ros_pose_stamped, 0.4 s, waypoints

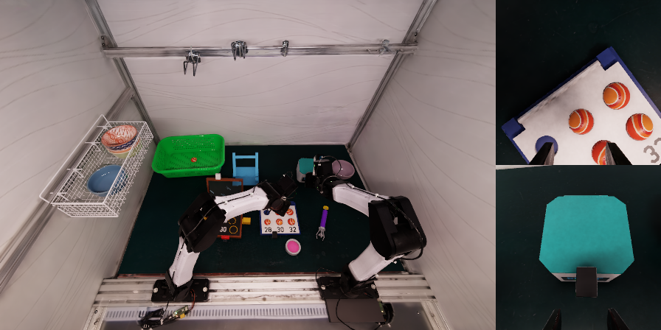R 435 -251 113, 74 -6 -67, -10 -100 -1, 37. L 303 -78 90, 36 -27 -90, -60 -80 0, 39. Camera -129 57 874, 65 0 -76, -1 -100 -1
right_pose: {position: {x: 0.4353, y: -0.2506, z: 0.1132}, orientation: {x: 0.914, y: -0.047, z: 0.403, w: 0.014}}
right_gripper: {position: 0.0370}
left_pose: {position: {x: 0.3027, y: -0.0785, z: 0.0897}, orientation: {x: 0.924, y: -0.307, z: 0.217, w: 0.072}}
left_gripper: {position: 0.0392}

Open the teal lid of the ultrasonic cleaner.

right_pose: {position: {x: 0.4550, y: -0.2545, z: 0.0932}, orientation: {x: 0.921, y: -0.055, z: 0.385, w: 0.021}}
right_gripper: {position: 0.0372}
left_pose: {position: {x: 0.3021, y: -0.0779, z: 0.0887}, orientation: {x: 0.924, y: -0.307, z: 0.215, w: 0.072}}
